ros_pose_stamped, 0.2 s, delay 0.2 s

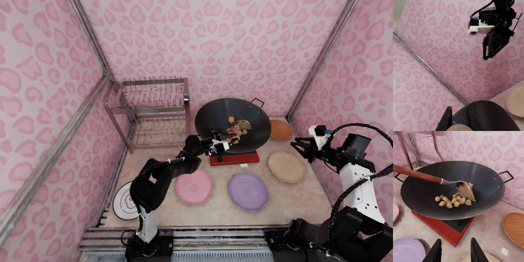R 319 -347 290, 75 59 -28, 62 -79 -2, 30. L 347 -82 311, 11 -96 27, -64 -28 -71, 18. Camera -96 80 871, 66 0 -75, -3 -100 -3
right_pose: {position: {x: 0.3194, y: -0.3466, z: 0.2902}, orientation: {x: -0.758, y: -0.256, z: -0.565, w: 0.202}}
right_gripper: {position: 0.0301}
left_pose: {position: {x: 0.3474, y: -0.0825, z: 0.3114}, orientation: {x: 0.251, y: -0.551, z: 0.758, w: 0.242}}
left_gripper: {position: 0.0182}

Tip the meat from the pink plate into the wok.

right_pose: {position: {x: 0.3193, y: -0.3464, z: 0.2905}, orientation: {x: -0.758, y: -0.256, z: -0.565, w: 0.203}}
right_gripper: {position: 0.0311}
left_pose: {position: {x: 0.2997, y: -0.0823, z: 0.2745}, orientation: {x: 0.316, y: -0.573, z: 0.700, w: 0.286}}
left_gripper: {position: 0.0000}
